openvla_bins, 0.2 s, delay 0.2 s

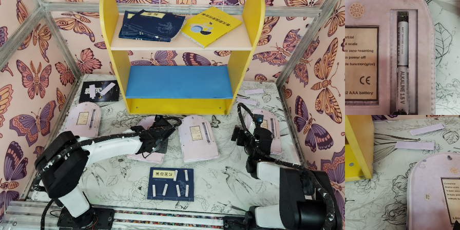R 324 60 883, 13 -49 86, 99 15 -7, 94. L -64 124 880, 7 13 99, 99 14 -9, 3. Camera 848, -1 -57 -82

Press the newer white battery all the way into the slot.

128 128 128 128 128 128 255 129 125 128 128 128 128 0
